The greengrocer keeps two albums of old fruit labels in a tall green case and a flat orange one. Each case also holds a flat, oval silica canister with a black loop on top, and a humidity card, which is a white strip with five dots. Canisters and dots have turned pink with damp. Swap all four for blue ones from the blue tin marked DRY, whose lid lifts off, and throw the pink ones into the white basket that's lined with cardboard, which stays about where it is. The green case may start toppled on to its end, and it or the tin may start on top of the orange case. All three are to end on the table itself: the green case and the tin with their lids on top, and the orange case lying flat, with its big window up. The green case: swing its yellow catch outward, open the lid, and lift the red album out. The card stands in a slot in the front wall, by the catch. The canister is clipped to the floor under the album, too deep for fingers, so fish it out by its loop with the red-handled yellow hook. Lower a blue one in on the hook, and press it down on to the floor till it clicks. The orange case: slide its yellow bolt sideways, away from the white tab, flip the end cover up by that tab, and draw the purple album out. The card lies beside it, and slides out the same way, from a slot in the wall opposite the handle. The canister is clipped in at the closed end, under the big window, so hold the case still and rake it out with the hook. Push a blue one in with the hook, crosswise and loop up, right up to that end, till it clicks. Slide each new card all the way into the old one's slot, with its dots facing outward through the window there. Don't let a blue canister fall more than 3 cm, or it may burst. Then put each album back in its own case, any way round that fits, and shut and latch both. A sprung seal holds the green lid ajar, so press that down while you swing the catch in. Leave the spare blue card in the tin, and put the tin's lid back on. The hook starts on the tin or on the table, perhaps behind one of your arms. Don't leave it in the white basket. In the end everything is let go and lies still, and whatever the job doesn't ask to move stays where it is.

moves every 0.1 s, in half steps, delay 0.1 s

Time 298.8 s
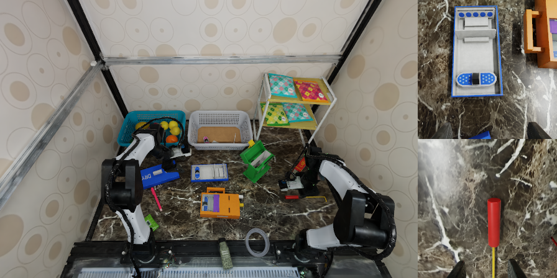C551 R606704335498600495496505600039 L475690363564577501503498400065

R507546525512502496500
R508538523511502498500
R507532522509500497500
R507526522509500497500
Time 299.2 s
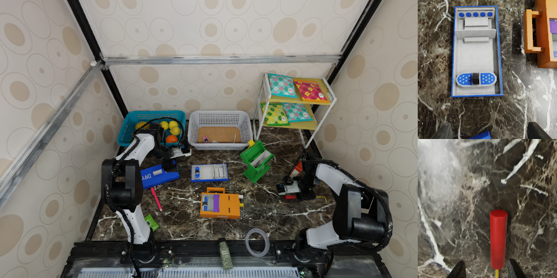C551 R607712335499600495496505600039 L475690363564577501503498400065

R505526518508500498500
R504524515507500497500
R504520515507500497500
R504518515507500497500
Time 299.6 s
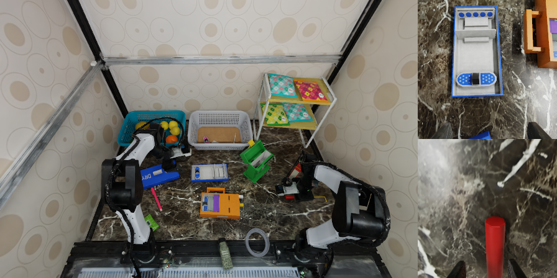C551 R607716335499600496496504600039 L475690363564577501503498400065

R504518515506500499500
R504518512
R504514512
R505508511
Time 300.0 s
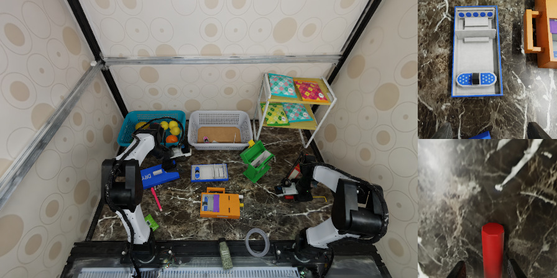C551 R607718336499600497496503600039 L475690363564577501503498400065

R504504512
R503502509
R503502509
R502502508
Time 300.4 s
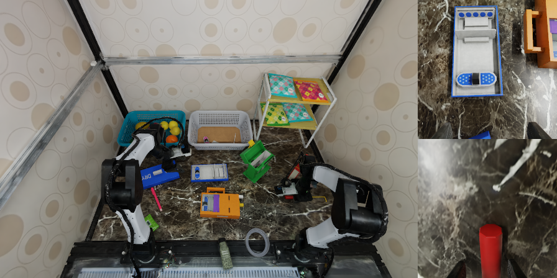C551 R607719336499600497496503600039 L475690363564577501503498400065

R503502507504500498461
R502502504503500499461
R502502501501500498483
R502500501501500498486
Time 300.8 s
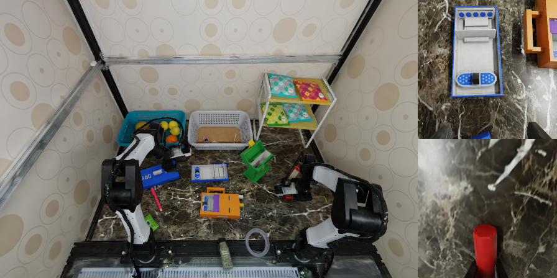C551 R607719337499600498496502600015 L475690363564577501503498400065

R502500501501500498486
R502500501501500498486
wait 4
R502472501 L517496493505486493500
R502442501 L536490486509474487500
R497420505507508515490 L551484479515462481500
R493404514515514527490 L563466493524458475500
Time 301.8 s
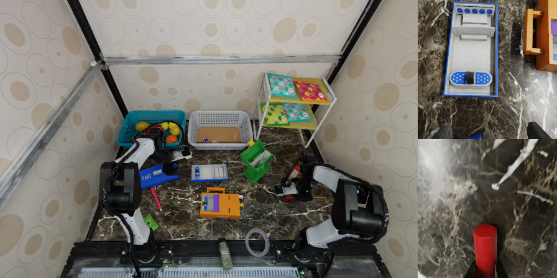C551 R607717337499600498497502600015 L476693359564577504511496401065

R485400519517516539490 L565460508528456473500
R470400518515514545490 L561462518527454472500
R466420513510508538490 L545468526523464477500
R461416517513508538490 L539466527522464479500
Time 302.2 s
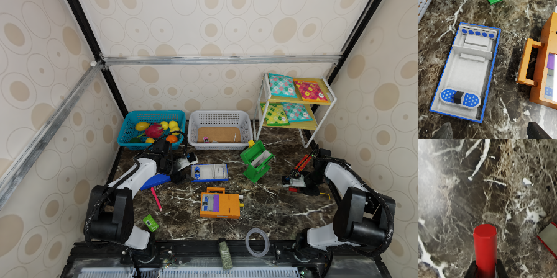C551 R608704341485598508507493600015 L486691353569570521529501404065

R460410519512510540490 L537466531524462483500
R462406523514510536490 L535470524523464484500
R461398529515512537490 L537464521524462483500
R456398528516514540490 L533462526527460482500
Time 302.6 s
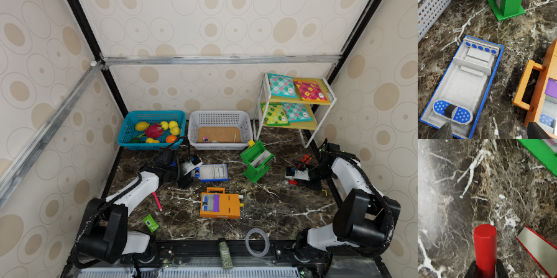C551 R604694344470594514512489599015 L492691351569564533542502409065

R457398526513514541490 L532460524527460482500
R457396531515516542490 L533456526528458481500
R454394531514516544490 L531452529529456479500
R454400531512516542490 L529450528529458479500
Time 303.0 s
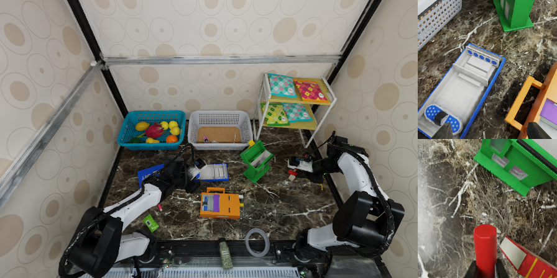C551 R600682349458588523519484597015 L498692348566560546554504416065

R453400533513516545490 L528446527529456476500
R452400537513518548490 L531442526530452474500
R455408537511516544490 L527442524530456474500
R453406543513516548490 L527440524531452473500
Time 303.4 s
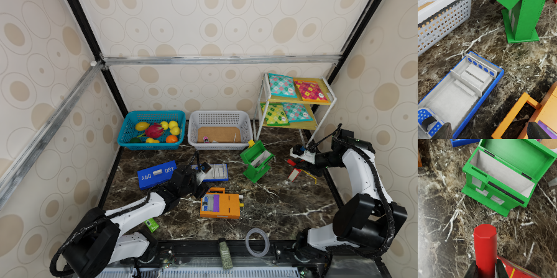C551 R595671355446578533529481594015 L505692346562554557565506424065

R451402546515516549490 L526438525530448470500
R456412543514514544490 L522444525529452472500
R453406550519514547490 L522448520528450471500
R450400558524516550490 L522448518527444468500
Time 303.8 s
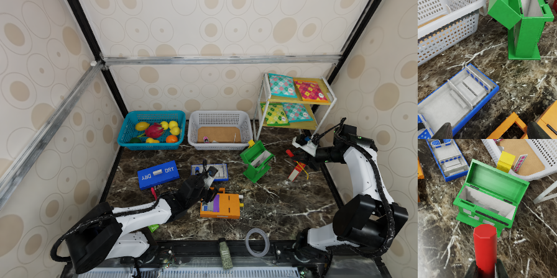C551 R591663360437567540541484590015 L512690344555546570576507435065

R457410548522512542490 L515448517525452471500
R454412549525512544490 L520444514526450467500
R450412551526512550490 L523434516528446463500
R446418557528514554490 L519436518526454467500
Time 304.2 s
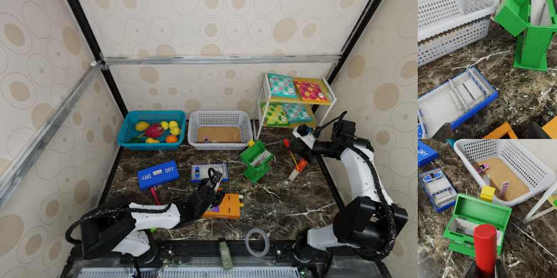C551 R586656367431552550551487585015 L516691342544539581586508449065

R448416561533514554490 L511434520522466469500
R464418548531510543490 L493434527518472471500
R469418544533510540490 L492442526514478476500
R473418542535510537490 L496450519514484480500
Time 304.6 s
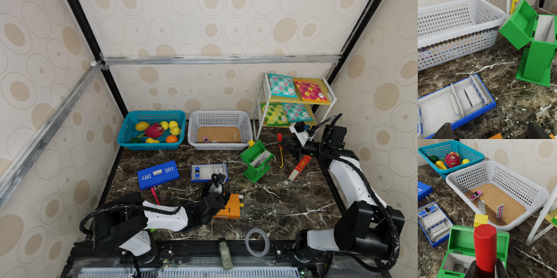C551 R580656375427534559561496579015 L519689342537533587591505459065

R472428529533506530490 L497454518513488482500
R477430526532506527490 L500460514511490484500
R486432524533506523490 L502472511506494487500
R488442521529506518490 L501482506505496493500
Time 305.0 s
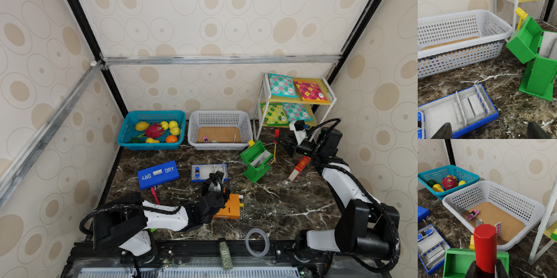C551 R576654379426520564566500576015 L519684344535526590593501464065

R492450519526506515490 L501494503
R493458517524506514490
R493468514523506516490 L501506498
R494472513521506515490 L501506498
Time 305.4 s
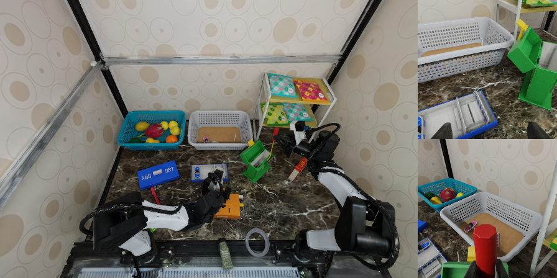C551 R575654380427511567568502574015 L519682344534524591594499465065

R496466512521506512490 L501506498
R499468509518504510490 L501506498
R498466506515502506490 L501506498
R498460506517502504490 L501504498
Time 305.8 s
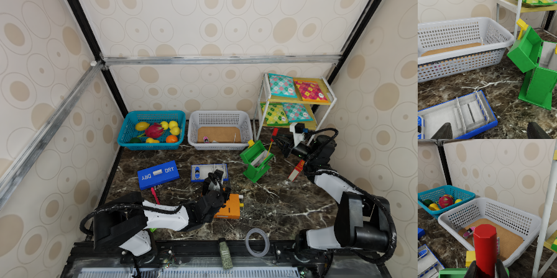C551 R575656381428505569569503572015 L519682344534524591594499465065

R499458504516502501490
R498460503516502501490
R498466503514500500490
R499472502510500500490
